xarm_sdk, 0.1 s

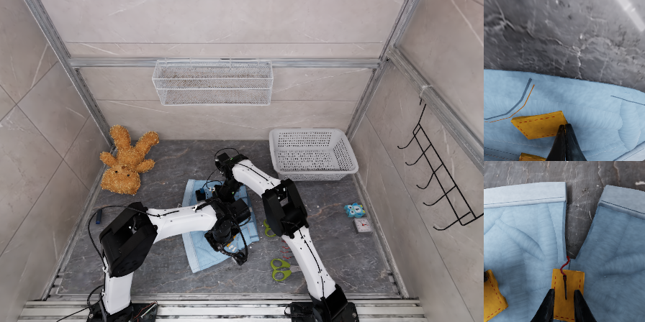R 342 41 40, -31 46 -83, 92 35 -15, 21. L 229 12 26, 10 3 -99, -62 78 -4, 0. Camera -120 -49 883, 65 -1 -76, -1 -100 1
right.set_servo_cartesian([342.2, 41.4, 40.1, -169.5, -32.1, 105.2])
right.set_gripper_position(196)
left.set_servo_cartesian([228.7, 12.5, 25.9, -177.7, 5.5, -141.1])
left.set_gripper_position(0)

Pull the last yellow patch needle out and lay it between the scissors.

right.set_servo_cartesian([335.1, 54.5, 29.2, -169.3, -31.5, 106.6])
right.set_gripper_position(203)
left.set_servo_cartesian([230.6, 13.5, 7.9, -178.6, 6.0, -141.6])
